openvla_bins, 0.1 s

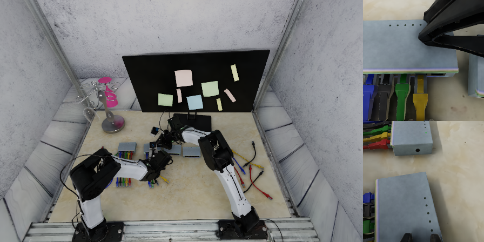R -141 133 1010, -79 37 49, 6 -75 66, 14. L -144 211 962, -11 -11 99, 99 -10 10, 6. Camera 877, -1 -67 -74

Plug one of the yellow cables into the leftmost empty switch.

128 128 128 128 128 128 41 129 127 129 128 127 127 0
